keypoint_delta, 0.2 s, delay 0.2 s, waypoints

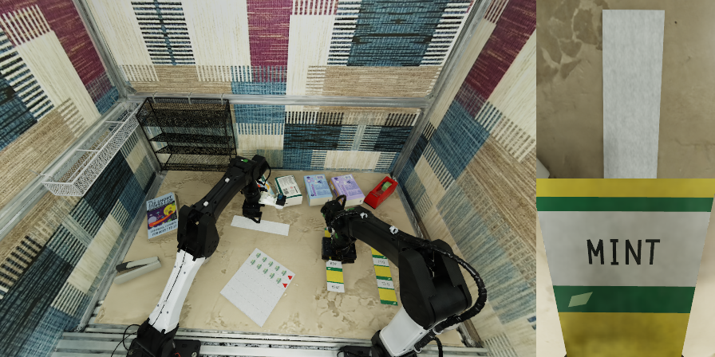R 218 782 364, 0 100 -2, 99 -1 -13, 51. L -38 750 541, 21 98 -3, -20 1 -98, 73. Camera 834, -1 72 69, 100 1 0

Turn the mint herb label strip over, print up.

R504522496501499501490501502 L506528500462503497464507506
